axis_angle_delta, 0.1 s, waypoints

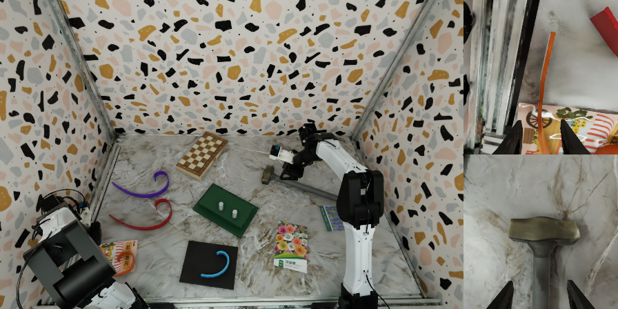R 484 -177 73, 15 41 -90, 94 -35 0, 56. L 207 494 40, 15 5 -99, 30 -96 -1, 38. Camera -125 75 882, 65 -4 -76, -1 -100 4

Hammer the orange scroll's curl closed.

right position: 0.0 0.1 0.0; rotation: -0.72 0.26 0.65 0.4; gripper: 5.6
left position: -0.1 -0.6 2.2; rotation: 0.09 0.73 0.68 1.0; gripper: 3.8
